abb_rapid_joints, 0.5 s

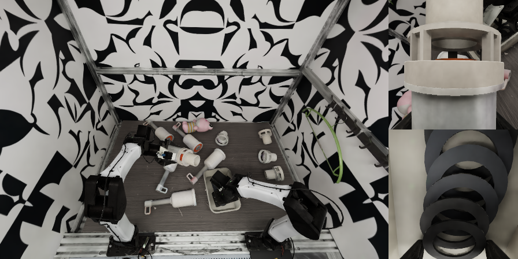R joints 47 89 47 -43 2 32, 183 -122 19, 9 3 -100, 26 -97 0, 63. L joints -7 98 77 -46 61 108, 347 116 202, 8 -89 -45, -77 24 -60, 71. Camera -91 66 900, 65 -5 -76, -3 -100 4
T_ROB_R: MoveAbsJ [46.9,89.2,46.6,-42.8,2.3,31.7], vmax, fine, tool0;
T_ROB_R: g_MoveTo 63.5;
T_ROB_L: MoveAbsJ [-6.6,97.9,76.8,-46.0,60.8,107.6], vmax, fine, tool0;
T_ROB_L: g_MoveTo 70.7;

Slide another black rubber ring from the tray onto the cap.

T_ROB_R: MoveAbsJ [48.2,76.8,56.4,-56.5,3.3,25.2], vmax, fine, tool0;
T_ROB_R: g_MoveTo 56.8;
T_ROB_L: g_MoveTo 56.8;
